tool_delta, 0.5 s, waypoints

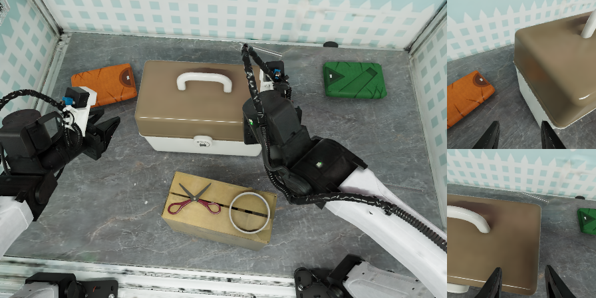R 83 542 325, -8 55 83, 100 0 9, 39. L -254 613 335, 45 42 79, 87 1 -50, 43. Camera 807, 1 92 39, 100 -1 0

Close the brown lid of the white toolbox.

R501501499500500500502 L497517509495528507501
